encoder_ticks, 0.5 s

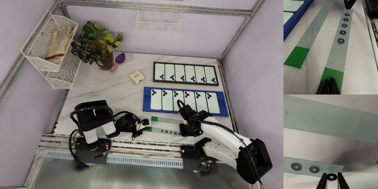R joints 33 60 27 -57 0 27, 104 -231 24, 0 0 -100, 12 -99 0, 14. L joints -60 101 9 60 17 11, 118 -3 14, 16 -86 -49, -98 -18 -1, 2. Camera -158 34 919, 49 1 -87, 7 -100 2
2424,2728,2361,1396,2051,2355,14,1361,3192,2156,2731,2238,2170,2

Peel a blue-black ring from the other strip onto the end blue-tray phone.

2181,2792,2542,1281,2050,2111,0,1364,3184,2158,2700,2240,2170,4
